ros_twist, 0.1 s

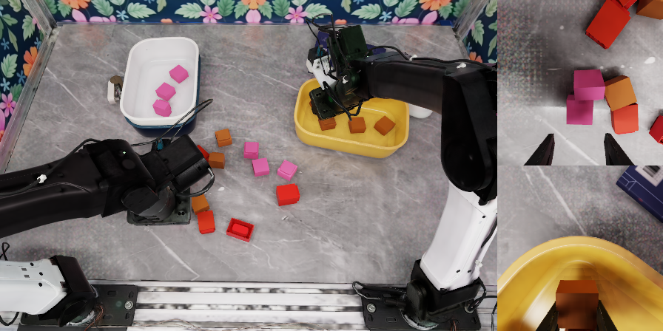R 430 -163 38, 41 19 -89, 42 -91 0, 32. L 160 150 68, 23 1 -97, 4 -100 0, 49. Camera -90 -6 701, 48 1 -88, 1 -100 -1

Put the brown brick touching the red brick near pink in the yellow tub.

right_twist: {linear: {x: -0.029, y: -0.007, z: 0.044}, angular: {x: -0.01, y: 0.12, z: -0.03}}
right_gripper: {position: 0.050}
left_twist: {linear: {x: 0.022, y: -0.006, z: -0.087}, angular: {x: -0.04, y: -0.04, z: -0.09}}
left_gripper: {position: 0.050}
